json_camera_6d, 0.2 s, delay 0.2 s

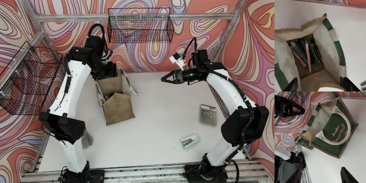R 138 -61 711, -92 14 36, 36 -8 93, 60. L -140 -82 725, 22 18 96, 97 -15 -19, 69. Camera 827, 0 -62 -78
{"right": {"position": [0.138, -0.061, 0.711], "rotation": [-0.161, -0.987, -0.023, 0.355, -0.080, 0.931], "gripper": 0.060}, "left": {"position": [-0.140, -0.082, 0.725], "rotation": [-0.114, -0.972, 0.207, 0.970, -0.154, -0.190], "gripper": 0.069}}

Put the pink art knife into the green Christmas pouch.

{"right": {"position": [0.138, -0.061, 0.710], "rotation": [-0.161, -0.987, -0.022, 0.355, -0.079, 0.931], "gripper": 0.060}, "left": {"position": [-0.147, -0.105, 0.701], "rotation": [-0.146, -0.985, 0.095, 0.965, -0.163, -0.205], "gripper": 0.070}}
